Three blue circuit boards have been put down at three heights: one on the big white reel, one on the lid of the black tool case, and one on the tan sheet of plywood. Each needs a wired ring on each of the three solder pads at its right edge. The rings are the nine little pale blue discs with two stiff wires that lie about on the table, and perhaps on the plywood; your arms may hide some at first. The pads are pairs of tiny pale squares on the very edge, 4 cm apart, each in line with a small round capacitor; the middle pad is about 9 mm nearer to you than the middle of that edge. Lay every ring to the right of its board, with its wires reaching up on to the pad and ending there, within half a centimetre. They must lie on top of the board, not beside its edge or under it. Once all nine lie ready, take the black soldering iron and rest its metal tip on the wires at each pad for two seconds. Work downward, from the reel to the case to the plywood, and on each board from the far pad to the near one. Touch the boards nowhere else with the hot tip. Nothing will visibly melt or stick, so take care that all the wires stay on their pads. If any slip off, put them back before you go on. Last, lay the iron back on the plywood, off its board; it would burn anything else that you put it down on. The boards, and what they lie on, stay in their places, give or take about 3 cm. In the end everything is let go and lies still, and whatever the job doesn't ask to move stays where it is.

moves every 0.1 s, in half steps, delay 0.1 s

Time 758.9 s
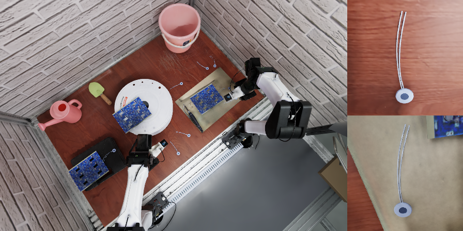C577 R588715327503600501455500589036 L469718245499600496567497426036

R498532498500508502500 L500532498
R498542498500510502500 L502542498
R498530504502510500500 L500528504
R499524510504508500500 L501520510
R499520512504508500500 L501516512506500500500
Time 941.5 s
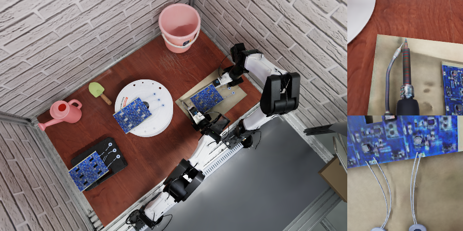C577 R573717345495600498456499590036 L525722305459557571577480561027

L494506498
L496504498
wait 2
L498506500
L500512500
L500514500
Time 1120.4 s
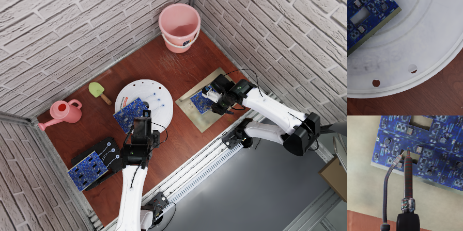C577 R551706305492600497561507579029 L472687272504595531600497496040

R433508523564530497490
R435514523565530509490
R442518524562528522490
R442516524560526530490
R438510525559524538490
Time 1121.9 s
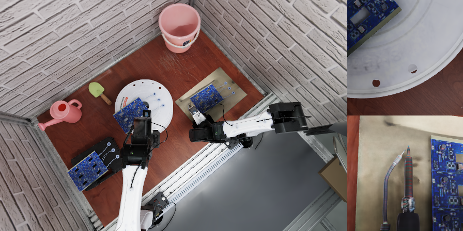C577 R529720299476574563578476558029 L472687272504595531600497496040

R479498510515508519490
R479498510515508519490
R479494510513506517490
R481488511513506517490
R481484511513506517490
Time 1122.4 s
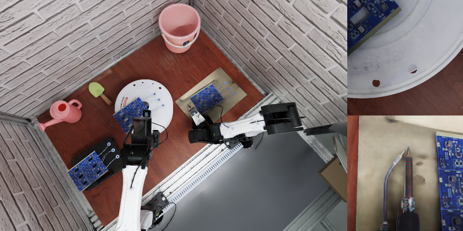C577 R528723299475572564579477557029 L472687272504595531600497496040

R485484511513506515490
R487484511513506513490
R489484511513506511490
R489486509511506511490
R493488509509504507490
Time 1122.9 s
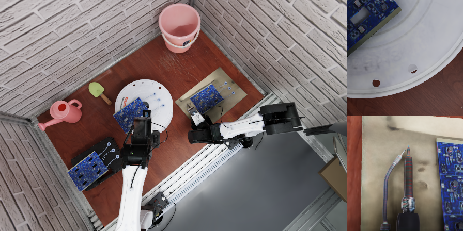C577 R527722299473569567581479555029 L472687272504595531600497496040

R494490506506502506490
R498494504
hold
hold
hold
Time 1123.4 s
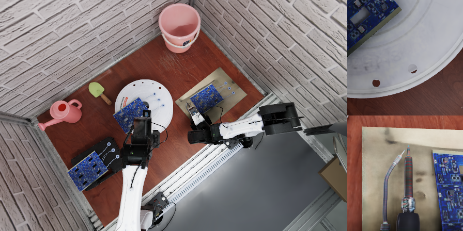C577 R526721300471566570582480553029 L472687272504595531600497496040

hold
R500506498
R500512498
R500514498
R500516498
R498510498498500500514
R498506498498500500511
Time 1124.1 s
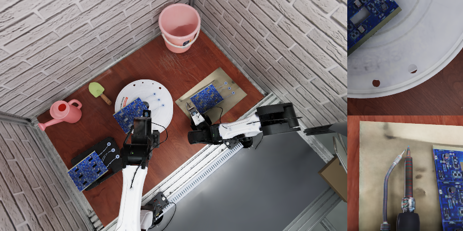C577 R526722300472566570582479553030 L472687272504595531600497496040

R498504498498500500509
R500504498
R500504498
R500506498
R500490498
R500472498
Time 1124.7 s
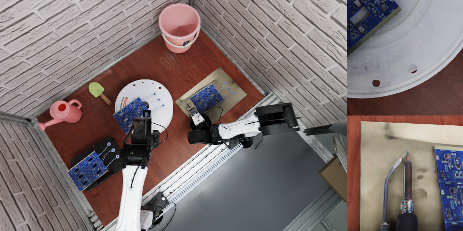C577 R526723300472566570582479553039 L472687272504595531600497496040

R500446498
R494422498
R496440498
R504468500
R512494499499500492500
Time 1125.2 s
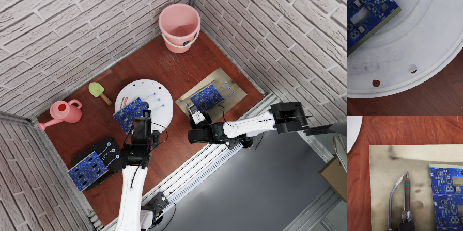C577 R525713300470565569583482553039 L472687272504595531600497496040

R508496499500500494500
R502494498
R500494498
R496492498
R494492498
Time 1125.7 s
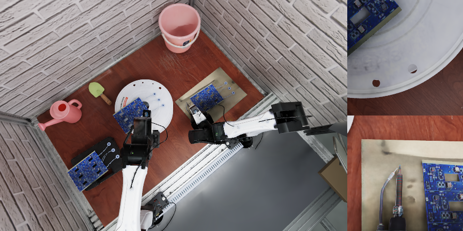C577 R527713300473566570582478553039 L472687272504595531600497496040

R496494498
R498498498
hold
hold
hold
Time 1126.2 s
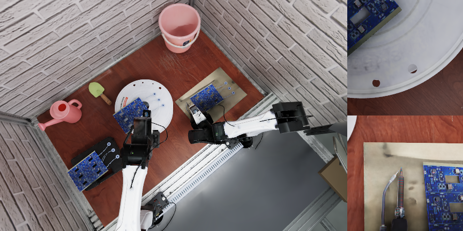C577 R526713300472566570582479553039 L472687272504595531600497496040

R511502511493492486500
R524500524488486471500
R535502534483480459500
R539506533480472451500
R538512525476466448500
R540514523472462446500
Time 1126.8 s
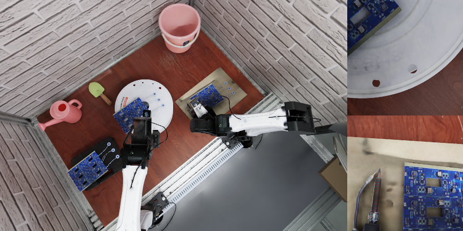C577 R531711307479575563577472558039 L472687272504595531600497496040

R540514521468460450500
R539512519466456452500
R542512521465452458500
R542510523463448465500
R546510529466444472500
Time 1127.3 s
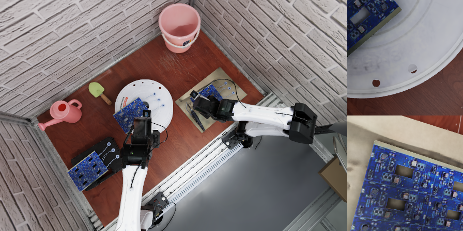C577 R540711315493588547559466573039 L472687272504595531600497496040

R544508529468438478500
R542504531471434484500
R539500533473430488500
R537502535473430490500
R535506534473428490500
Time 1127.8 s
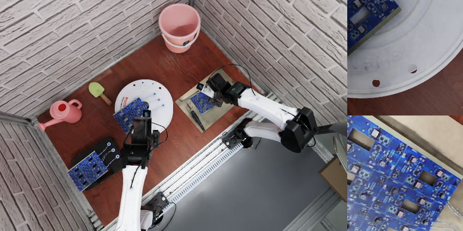C577 R552711326496595531535473590039 L472687272504595531600497496040

R537510533473426492500
R537508533475426494500
R537506533478428496500
R537506533478428498500
R539506533478430498500
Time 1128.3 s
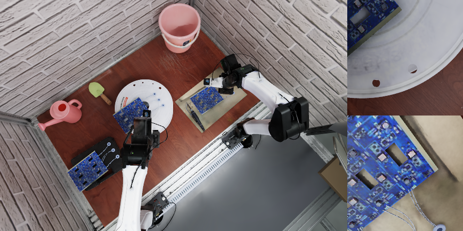C577 R563710337496598517502483598039 L472687272504595531600497496040

R541506533476430498500
R538508527476434500500
R534508520478440502500
R527510508478448502500
R520512501480456503500
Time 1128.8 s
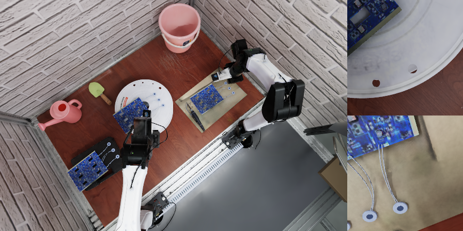C577 R573709349497600508470491595039 L472687272504595531600497496040

R516514499480464503500
R511516491482472505500
R505522486484480505500
R501526480486486507500
R499530480486492507500
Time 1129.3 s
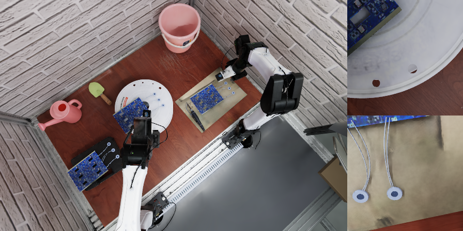C577 R576710352498600504454496589039 L472687272504595531600497496040

R499534482486494507500
R499540482486496507500
R499540480486496507500
R497534480486496507500
R497528480488496507500
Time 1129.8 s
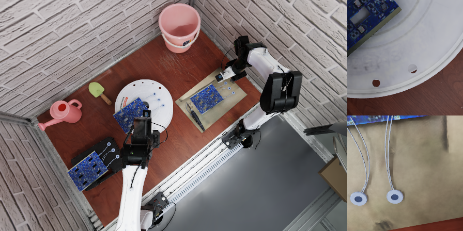C577 R577712352498600503452497588039 L472687272504595531600497496040

R497526480488496507500
R496524478488496507500
R496524478488498507500
R496522478488498507500
R497520482488498507500
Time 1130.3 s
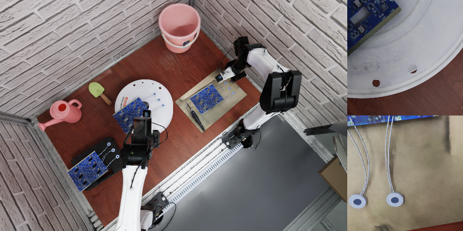C577 R577713352497600502452497588039 L472687272504595531600497496040

R497512488492498505500
R497504492
R498500494
R500498494
R502500496
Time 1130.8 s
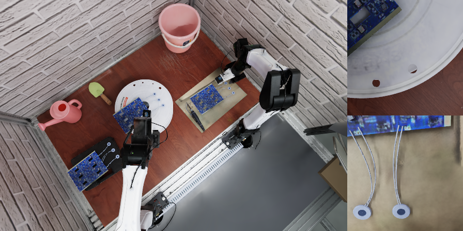C577 R576715351495600499451499587039 L472687272504595531600497496040

R502500496
hold
hold
hold
hold
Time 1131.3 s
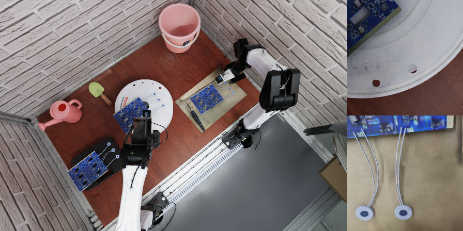C577 R576715350495600498451499587039 L472687272504595531600497496040

hold
R498518498500500500493
R496532498500500500493
R494542500
R493530509
R493524515508500499500
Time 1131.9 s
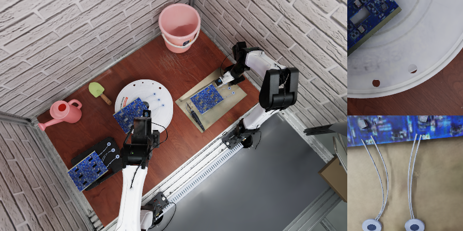C577 R576720348495600494451503587033 L472687272504595531600497496040

R493520517508502499500
R493518515506502500500
R493516515
R493516513
R493516511
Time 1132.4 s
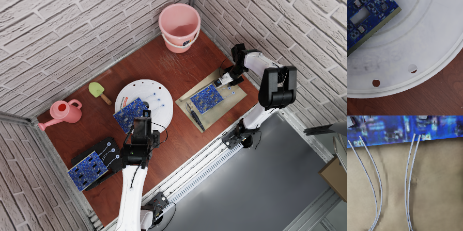C577 R576723348495600496451502587033 L472687272504595531600497496040

R493514511
R493516511
R493518511
R493516509
R493510511
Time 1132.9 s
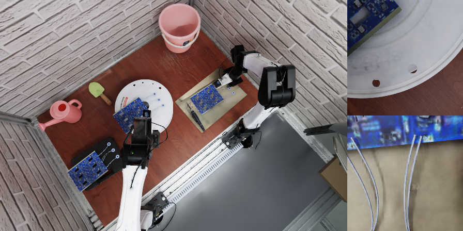C577 R576726348495600496451501587033 L472687272504595531600497496040

R493508511
R493508511
R493508511
R493508511
R493508511
R493508511
R493508511
R495508510
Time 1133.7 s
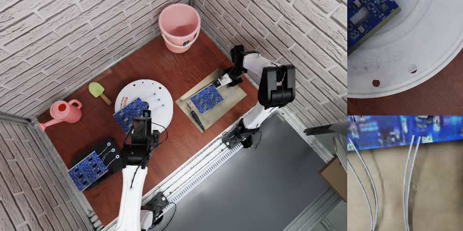C577 R576726348495600496452502588033 L472687272504595531600497496040

R495508510
R495508510
R493508511
R493508511504498502488
R493508511504498502488
R496508506504500500493
R498508500
R498508500
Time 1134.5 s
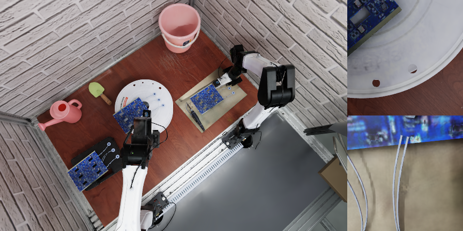C577 R576726349495600498451500587021 L472687272504595531600497496040

R500508498
R500508498500500500491
R500508498500500500491
R500508498500500500494
R500508498498500500495
R500508496498500500495
R500508496498500500495
R500488498498500500505
R500468496
R504466502
R510464503
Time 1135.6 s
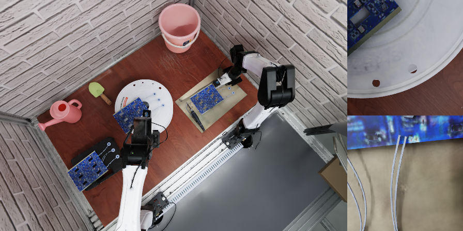C577 R576726350495600498451499587016 L472687272504595531600497496040

R515464509
R517466511
R517468509
R512472505
R508476501
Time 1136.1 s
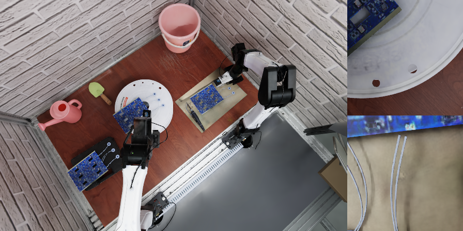C577 R577724350495600498452500588016 L472687272504595531600497496040

R508476501
R508476503
R508476503
R506478504
R504484500
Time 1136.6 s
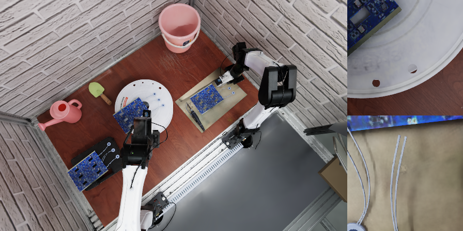C577 R578723351495600497452500588016 L472687272504595531600497496040

R500488500
R500490502
R500490504
R500494504
R500496504
